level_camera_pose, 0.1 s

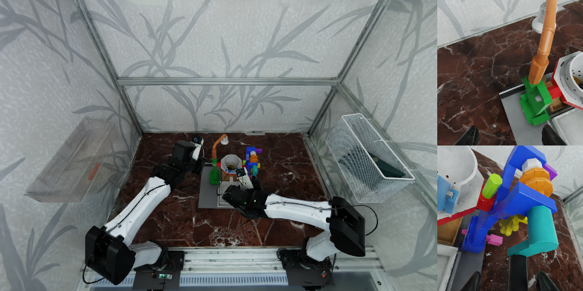R 153 730 395, 26 44 86, 86 -51 0, 50. L -92 649 466, 26 63 73, 92 6 -38, 54. Camera 894, 0 77 64, 100 0 0
R538683349526544586586449500050 L477662366526563573592506462054

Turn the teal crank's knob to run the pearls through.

R539684351526544586586449500050 L471665358537569562584503446054
